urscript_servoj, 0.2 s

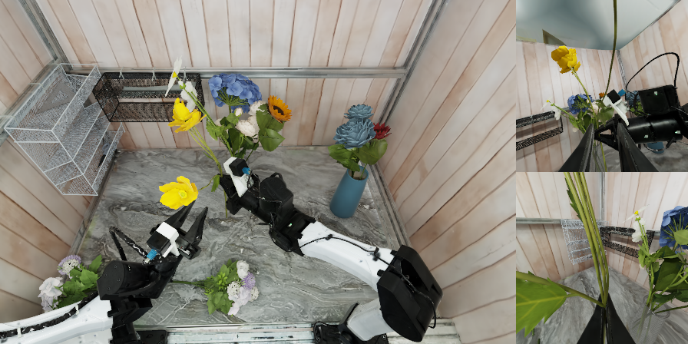R joints 46 84 57 26 -5 -1, 330 42 329, 64 76 -3, 76 -64 0, 3. L joints -61 48 24 54 -22 25, 197 77 397, 71 -53 46, -50 -84 -20, 30. Camera -117 -42 901, 63 -2 -77, -3 -100 0
servoj([0.7954, 1.4703, 0.9964, 0.4539, -0.0853, -0.0180]) # right
rq_move(246) # right
servoj([-1.0674, 0.8460, 0.4262, 0.9440, -0.3778, 0.4439]) # left
rq_move(174) # left

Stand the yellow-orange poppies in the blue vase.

servoj([0.7951, 1.4671, 0.9931, 0.4622, -0.0876, -0.0092]) # right
rq_move(255) # right
servoj([-1.0078, 0.8044, 0.3790, 0.7492, -0.3543, 0.2935]) # left
rq_move(173) # left
